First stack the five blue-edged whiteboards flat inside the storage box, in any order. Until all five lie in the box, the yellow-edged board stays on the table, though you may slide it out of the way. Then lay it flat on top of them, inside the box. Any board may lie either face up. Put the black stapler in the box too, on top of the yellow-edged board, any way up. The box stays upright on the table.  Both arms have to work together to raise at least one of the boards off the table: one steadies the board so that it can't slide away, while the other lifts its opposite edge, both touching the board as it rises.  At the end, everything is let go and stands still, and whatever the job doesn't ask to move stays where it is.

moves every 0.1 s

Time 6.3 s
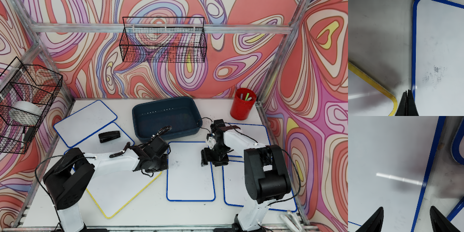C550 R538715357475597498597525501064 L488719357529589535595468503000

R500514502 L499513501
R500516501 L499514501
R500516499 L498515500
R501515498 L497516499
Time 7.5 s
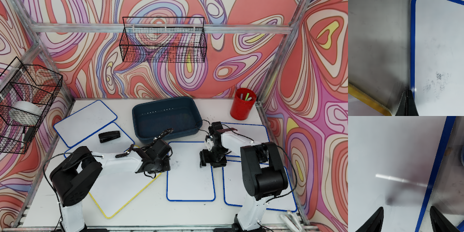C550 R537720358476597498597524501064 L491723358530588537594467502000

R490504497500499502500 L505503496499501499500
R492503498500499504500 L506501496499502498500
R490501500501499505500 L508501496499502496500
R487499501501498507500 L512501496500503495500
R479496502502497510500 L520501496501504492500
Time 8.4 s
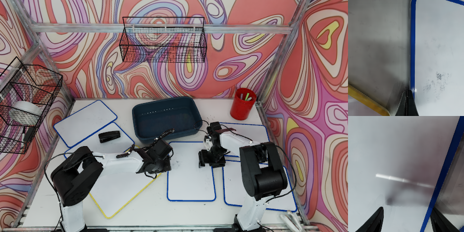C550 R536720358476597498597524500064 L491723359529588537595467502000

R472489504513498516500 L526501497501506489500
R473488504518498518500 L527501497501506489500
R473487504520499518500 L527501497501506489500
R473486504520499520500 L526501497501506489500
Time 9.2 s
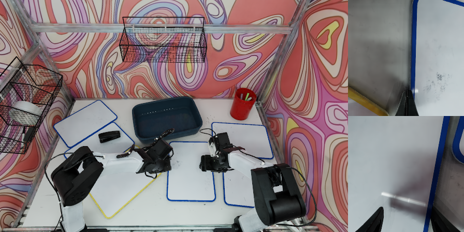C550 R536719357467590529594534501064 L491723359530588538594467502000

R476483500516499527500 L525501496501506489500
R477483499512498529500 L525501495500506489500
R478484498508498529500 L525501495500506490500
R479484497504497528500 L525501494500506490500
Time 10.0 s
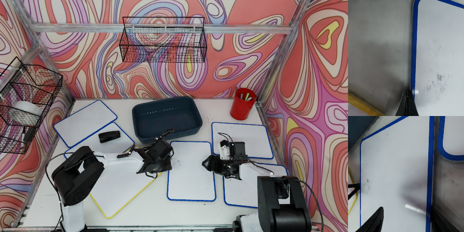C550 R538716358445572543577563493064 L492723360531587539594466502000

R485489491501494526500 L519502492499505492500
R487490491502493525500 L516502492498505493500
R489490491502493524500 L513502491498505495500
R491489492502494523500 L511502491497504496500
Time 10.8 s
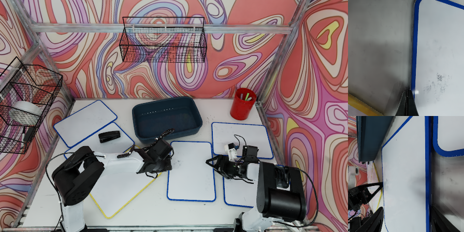C550 R540713358425550543551585489064 L492723360531587539594466502000

R491484488504496521500 L512500489499503497500
R491482486505496521483 L513500487499503496500
R493480486505496522483 L514500484499503496500
R492479489506496517468 L513500484498503496500
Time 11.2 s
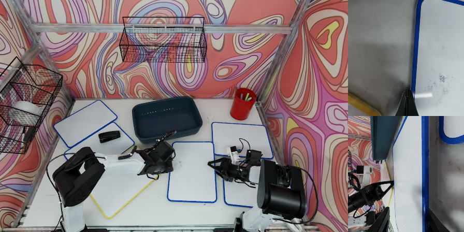C550 R540711355419539543538592488048 L494723358531587540594466501000

R492480491506496512476 L510500487498503496500
R493484493506497508488 L507500491498502496500
R493485495506498505476 L504500493498502496500
R492484497506498503476 L502500493498502497500
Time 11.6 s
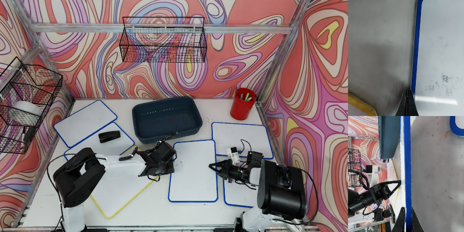C550 R538708354415530543528595490007 L495723357531587539594465501000

R492485498506498502493 L502500493498502497500
R497495499504500499495 L499500492498501499500
R500498500504501498495 L496501491497501500500
R500498500504501498495 L497500492497501500500
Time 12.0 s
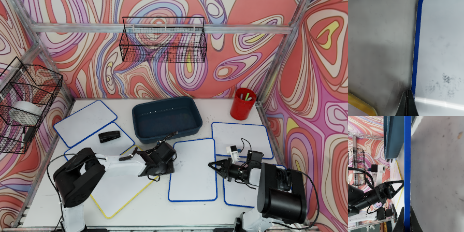C550 R538706354414528543527596491006 L495723357531587539594466502000

R500498500504501498495 L497500491497501500500
R500498500504501498495 L497500491497502499500
R499498499504500498495 L497500491497502499500
R499498499504500498495 L497500491497502499500
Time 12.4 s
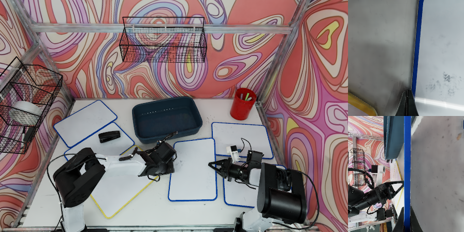C550 R538706354414528543527596491006 L495723357531587539594465502000

R499498499504500498495 L497500491497502500500
R499498500504500498495 L497500492
R500498500504500498495 L497500493
R500498501504500499495 L497500496
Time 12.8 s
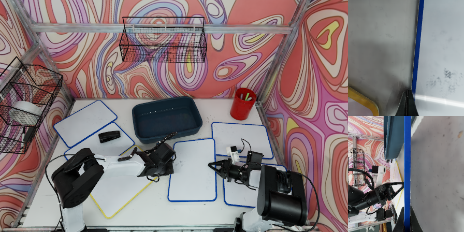C550 R538706354415529544528596491006 L494723355532587537594465501000

R501499502503500499495 L498500498
R501499502503499499495
R501499502503499499495
R501499502503499499495
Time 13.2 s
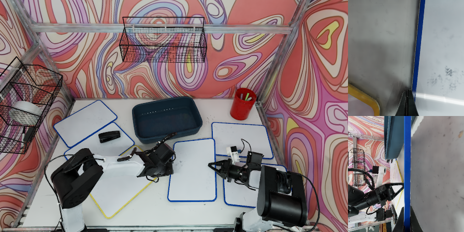C550 R538705354415528544528596492006 L494723354532588536594465501000

R501499502503499499495
R501499502
R501500502
R501501502
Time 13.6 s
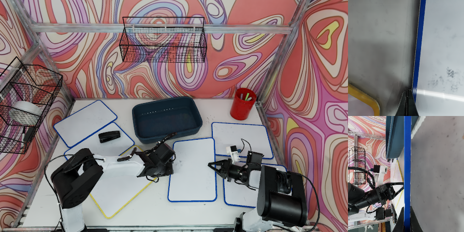C550 R537705354414527544528596494006 L494723354532588536594465501000

R501501502
R502502502
R502502502
R501502502
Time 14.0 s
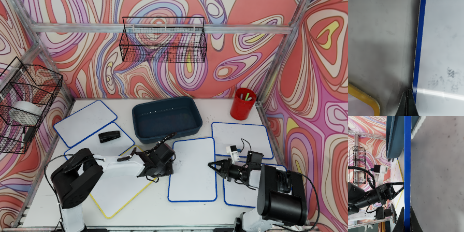C550 R537705354414527543527596495006 L494723354532588536594465501000

R501501501
R501501501
R501501501
hold
R501499498 L501500498
R501498495 L502499494
R500492495 L502495494
R499486495 L502491496
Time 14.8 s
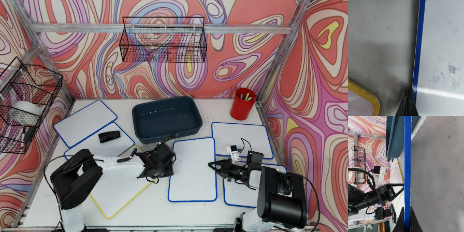C550 R537704353415528544529596496006 L494723352532588535594466500000

R500476495 L499482499
R501468496 L497472501500498500500
R499457495497500503495 L486465503
R497451491493499506495 L476461505501497499500
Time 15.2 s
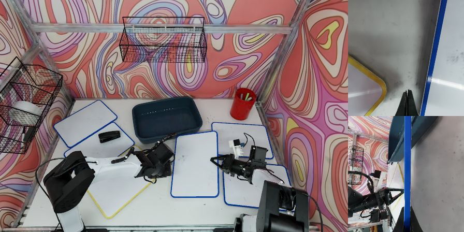C550 R539695356418531548537593502006 L491717350530589534595468501000

R490455485484499512495 L474464499501498500500
R485460481477499516495 L473472491499498502500
R482463478473500519495 L475480482497500503500
R480464477469500520495 L475483479496500504500
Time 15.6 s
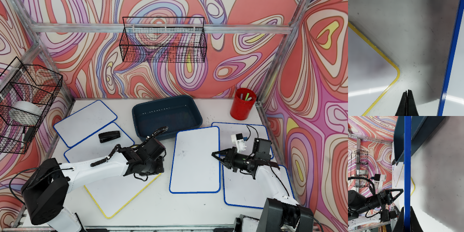C550 R538684355418533546534594492006 L483706348529589535595468502000

R477454476468502518495 L470475474497500503500
R474443476467503516495 L465466469
R475446484472505510495 L464467468
R479456493475507504495 L466472470
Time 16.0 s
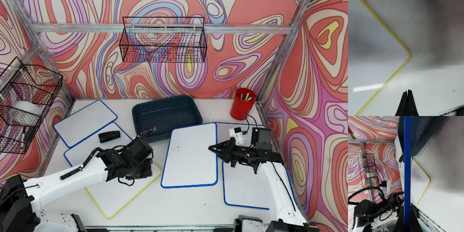C550 R533667353418537543530593477006 L473695339530589535595468502000

R483471500476509499495 L468480472498499502500
R489485498479508501495 L477492481498499503500
R490490507483509498495 L478491481499499502500
R489492514486510495495 L477487480501499500500
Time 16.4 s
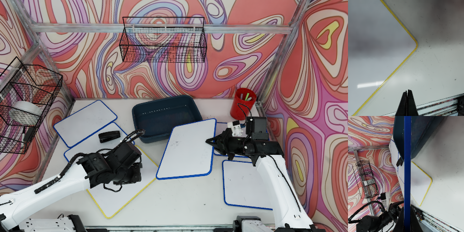C550 R530662357425549544536587466006 L465690331529590534595469502000

R486488519490509494495 L477484480502499498500
R486483525494511493495 L484487488502498498500
R486482528496514492495 L493495496
R487484525496514494495 L498503501499498502500
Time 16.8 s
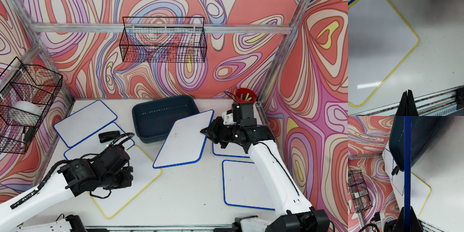C550 R525658366436559550546581463006 L460685327531588536594466500000

R485482526498515495495 L501503503
R485480527500517496495 L502502504
R483478527501516497495 L502501504
R481474526503518499495 L502500504
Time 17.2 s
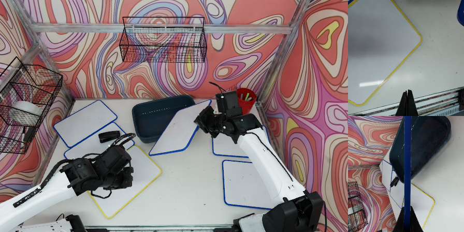C550 R519653375449564558551577461006 L459687327529589535595468501000

R479471526505519500495 L502498503
R478469524506519501495 L502497503
R476468525508520503495 L503497502
R476468525509521505495 L503497502
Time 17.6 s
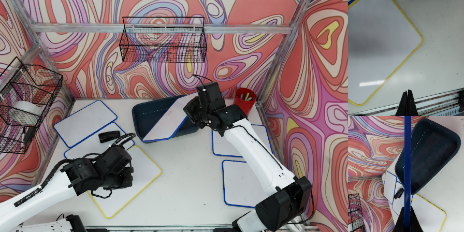C550 R511646383462561569552576461006 L459687327529589535595469502000

R478471523508520507495 L503497502
R475474526510523510495 L502497502
R473477529511526513495 L502497502
R473489532511528515495 L501497501
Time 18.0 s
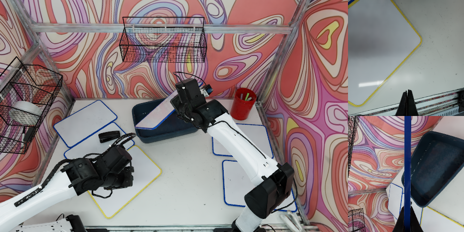C550 R502643390475555579547579460006 L460687327529589536595468502000

R476499535510529517495 L501498501
R486510535509529518495 L501498501
R492514533509529519495
R496508526509524519495
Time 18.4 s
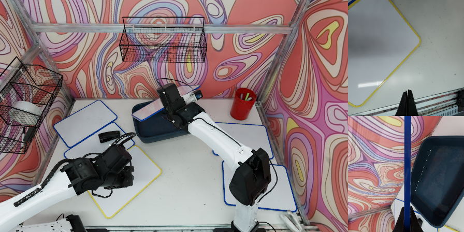C550 R497651400492550586533583455006 L460686328530588536595467502000

R496512522510523519495
R496517519509522518495
R496522517508521516495
R495524513506517514495
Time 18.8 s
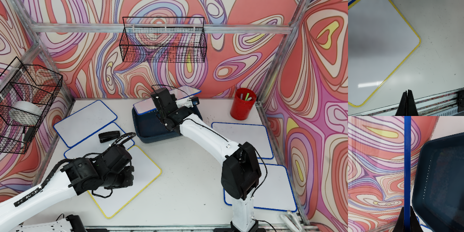C550 R496658406505544590519588456006 L460686328530588536595467502000

R496520508505514512495
R497514505505511511495
R497510504505509510495
R497510502504508510495
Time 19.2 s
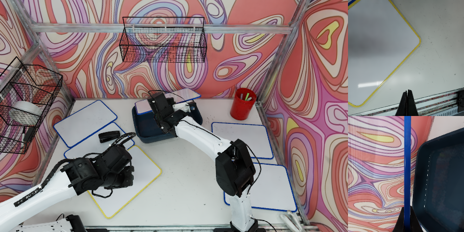C550 R496662407510542590513589457006 L460686328530588536595467502000

R497511502503507509495
R496512501502506508495
R496512501502506508495
R496513501502506508495
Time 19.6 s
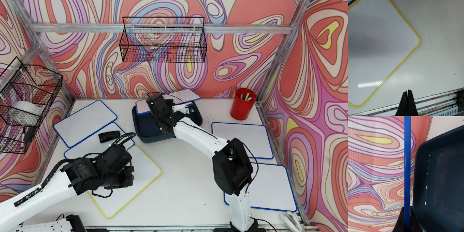C550 R496665408513541590511590457006 L460686328530588536595467502000

R497511500502506508495
R497508499502505507495
R498506498502504507495
R498504498502504507495
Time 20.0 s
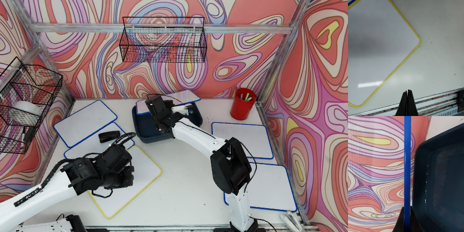C550 R496667409514541590510590458006 L460686328530588536595467502000

R498504498502503507495
R498503498502503507495
R498503498501503506495
R498500499501502505495
